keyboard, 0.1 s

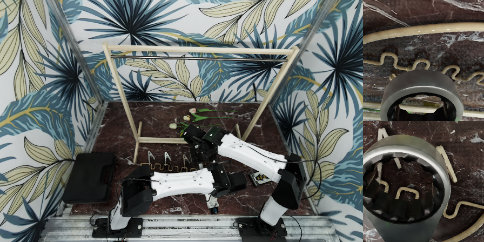R 101 724 359, -2 97 24, 98 -3 19, 39. L 115 750 274, -8 87 48, -98 2 -21, 19. Camera 881, 2 79 62, 100 -2 0

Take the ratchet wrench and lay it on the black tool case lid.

R> d11 r6 s2 k1 e3 j1 L> a6 w1 q2 l1 x19
